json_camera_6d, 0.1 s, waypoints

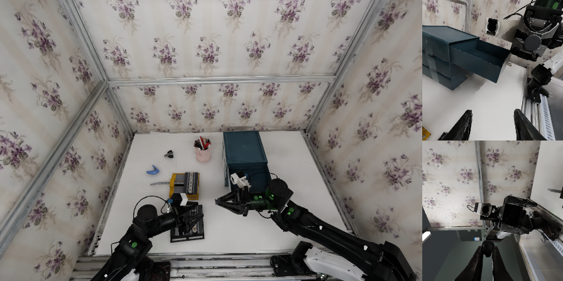R 33 206 638, -100 2 1, 2 69 73, 10. L -49 257 697, 91 -21 37, 42 51 -75, 48. Camera 904, -2 -66 -75
{"right": {"position": [0.033, 0.206, 0.638], "rotation": [-0.005, -0.726, 0.687, 0.020, 0.687, 0.726], "gripper": 0.010}, "left": {"position": [-0.049, 0.257, 0.697], "rotation": [0.026, -0.835, -0.550, 0.424, 0.507, -0.750], "gripper": 0.048}}

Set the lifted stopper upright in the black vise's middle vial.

{"right": {"position": [0.034, 0.205, 0.638], "rotation": [-0.009, -0.723, 0.691, 0.023, 0.690, 0.723], "gripper": 0.000}, "left": {"position": [-0.023, 0.218, 0.637], "rotation": [-0.134, -0.707, -0.694, 0.300, 0.639, -0.708], "gripper": 0.048}}
